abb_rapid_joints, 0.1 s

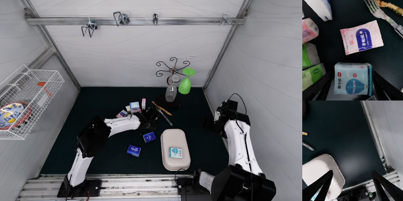R joints -24 72 63 -63 -1 0, 243 -410 167, 26 -11 -96, -41 -91 -1, 89. L joints -50 127 91 -31 -17 -33, 367 -43 21, 46 -8 -89, -22 -98 -2, 88. Camera -55 -60 793, 64 -1 -77, -2 -100 0
T_ROB_R: MoveAbsJ [-24.2,72.5,62.9,-63.2,-0.8,0.0], vmax, fine, tool0;
T_ROB_R: g_MoveTo 88.8;
T_ROB_L: MoveAbsJ [-49.7,127.4,91.4,-31.2,-17.4,-32.9], vmax, fine, tool0;
T_ROB_L: g_MoveTo 87.8;

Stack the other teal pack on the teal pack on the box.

T_ROB_L: MoveAbsJ [-49.4,128.6,91.8,-29.3,-16.4,-32.4], vmax, fine, tool0;
T_ROB_L: g_MoveTo 88.8;
